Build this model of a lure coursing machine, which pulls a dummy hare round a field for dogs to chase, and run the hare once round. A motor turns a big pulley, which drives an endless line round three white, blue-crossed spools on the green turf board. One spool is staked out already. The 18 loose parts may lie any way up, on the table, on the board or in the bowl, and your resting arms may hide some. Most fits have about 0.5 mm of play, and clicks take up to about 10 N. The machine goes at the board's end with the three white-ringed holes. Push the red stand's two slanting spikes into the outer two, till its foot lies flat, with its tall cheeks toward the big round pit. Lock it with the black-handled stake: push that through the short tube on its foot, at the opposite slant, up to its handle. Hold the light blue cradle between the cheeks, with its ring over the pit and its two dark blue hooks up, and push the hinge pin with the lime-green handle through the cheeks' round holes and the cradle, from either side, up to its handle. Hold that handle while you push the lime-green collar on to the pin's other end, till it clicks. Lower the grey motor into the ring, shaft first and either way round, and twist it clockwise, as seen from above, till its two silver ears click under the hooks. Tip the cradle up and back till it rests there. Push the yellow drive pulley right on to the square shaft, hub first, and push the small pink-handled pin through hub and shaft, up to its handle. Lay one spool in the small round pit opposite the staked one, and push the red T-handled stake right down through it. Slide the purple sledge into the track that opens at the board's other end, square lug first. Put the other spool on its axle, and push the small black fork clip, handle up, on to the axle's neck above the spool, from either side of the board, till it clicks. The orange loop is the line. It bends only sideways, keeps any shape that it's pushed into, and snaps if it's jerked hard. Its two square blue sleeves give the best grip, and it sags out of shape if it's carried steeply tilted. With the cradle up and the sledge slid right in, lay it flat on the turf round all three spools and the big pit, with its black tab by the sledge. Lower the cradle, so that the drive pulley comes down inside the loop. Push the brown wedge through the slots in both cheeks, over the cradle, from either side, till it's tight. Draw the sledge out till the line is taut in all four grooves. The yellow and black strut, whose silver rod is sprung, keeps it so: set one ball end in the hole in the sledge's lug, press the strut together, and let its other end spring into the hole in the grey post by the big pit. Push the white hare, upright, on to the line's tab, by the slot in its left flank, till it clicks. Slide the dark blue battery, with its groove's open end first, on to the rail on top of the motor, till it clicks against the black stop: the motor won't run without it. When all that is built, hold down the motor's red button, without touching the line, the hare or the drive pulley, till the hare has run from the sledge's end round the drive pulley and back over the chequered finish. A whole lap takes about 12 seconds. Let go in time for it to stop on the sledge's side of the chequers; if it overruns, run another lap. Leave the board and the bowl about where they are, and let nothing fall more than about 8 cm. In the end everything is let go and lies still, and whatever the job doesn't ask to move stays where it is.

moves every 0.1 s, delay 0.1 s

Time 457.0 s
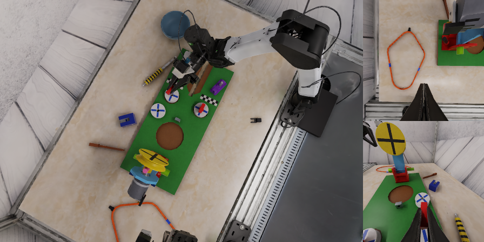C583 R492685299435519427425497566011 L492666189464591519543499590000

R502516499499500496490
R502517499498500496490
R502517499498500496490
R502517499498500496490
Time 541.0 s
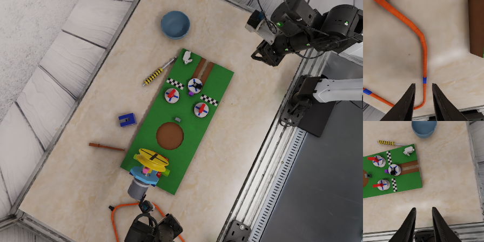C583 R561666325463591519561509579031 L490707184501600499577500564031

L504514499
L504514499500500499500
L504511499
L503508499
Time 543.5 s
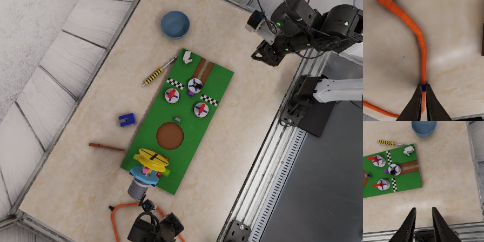C583 R561666325463591519561509579031 L491711183502600499577499564007

L513455494499511498495
L516454491500516499495
L524458487499520497495
L534465483499524495495
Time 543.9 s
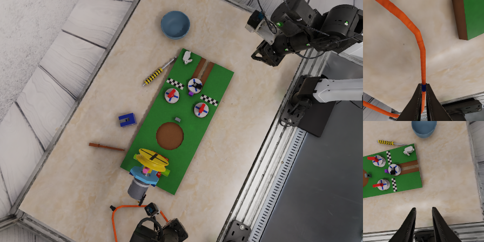C583 R561666325463591519561509579031 L495700181503600499582498557006

L538468482499526494495
L538468483499527496495
L539469483499527496495
L540470487499527496495
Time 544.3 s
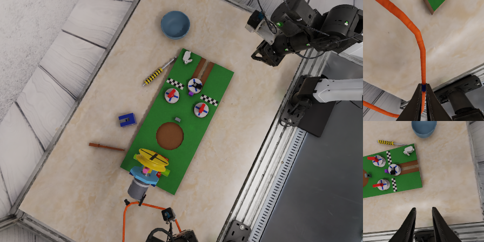C583 R561666325463591519561509579031 L505691177505600498593496537006

L539471490499528496495
L535474496499528497495
L530474501500528499495
L524477510500527500495
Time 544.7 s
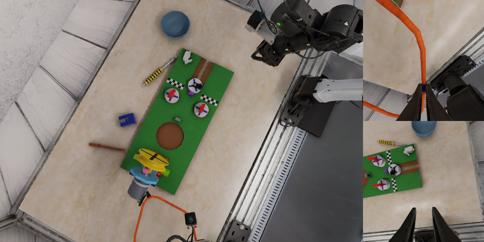C583 R561666325463591519561509579031 L516684175506600497599494513006

L520479515500527500495
L519482523500526500495
L518484526500525501495
L519487531500525501495
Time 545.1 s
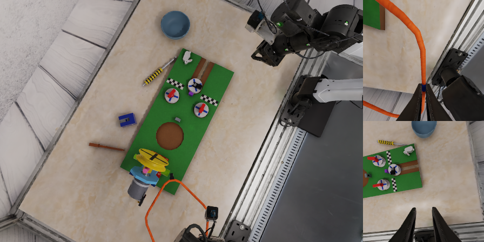C583 R561666325463591519561509579031 L522679180505600496599494487006

L519489533500524501495
L519490535501522501495
L518491537502521502495
L518491539503519502495
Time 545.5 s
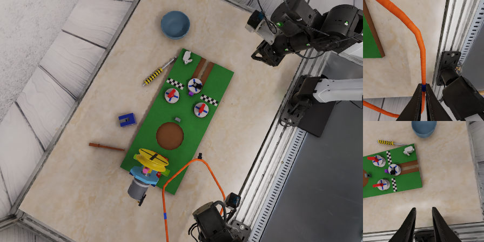C583 R561666325463591519561509579031 L530677191503600493589493454006

L518492542504517502495
L517493544504513502495
L517494545505510502495
L516495546505507502495
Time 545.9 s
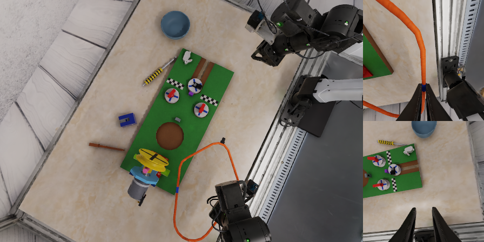C583 R561666325463591519561509579031 L537677203501600492578494437006

L515496547505505501495
L513498548505503501495
L512499548505502501495
L512500548505502501495
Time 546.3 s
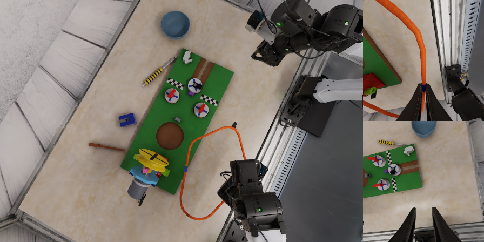C583 R561666325463591519561509579031 L542677216500600493573495432006

L511500549505502501495
L509500549505502500495
L508501549504502500495
L506501549504502500495
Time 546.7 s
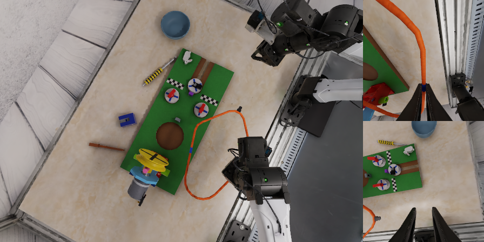C583 R561666325463591518561509579031 L545679230500600494571496430006

L505501549504502500495
L500502547504502500495
L496502546504502500495
L488502544503502500495
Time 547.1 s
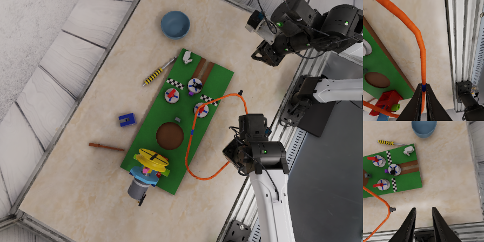C583 R561666325463591518561509579031 L546681245499600496571497429006

L483503543503503500495
L472503535
L464504526500501500495
L460504520
